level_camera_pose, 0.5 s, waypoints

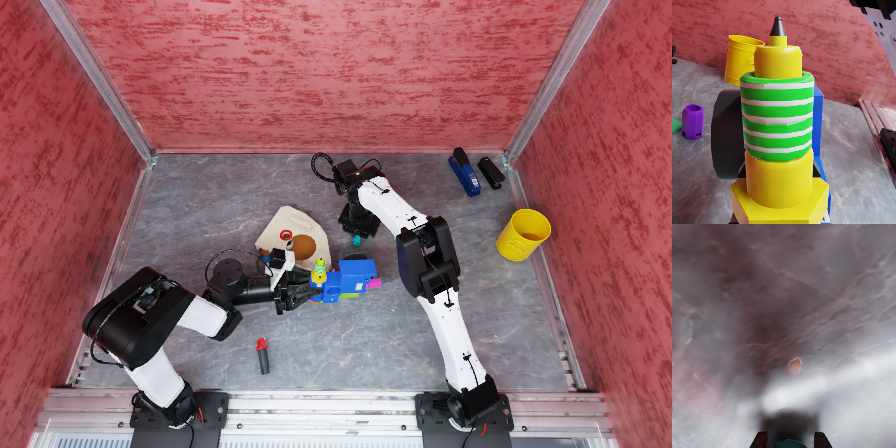R 57 904 518, 1 100 2, 91 0 -41, 18. L -50 780 324, 99 4 13, 13 -23 -96, 36. Camera 924, -1 85 52, 100 1 0
R514726379501600502591500459018 L488695331599504513513477404036

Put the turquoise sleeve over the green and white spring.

R513709378499600506593504463000 L495695321600504500501477403000
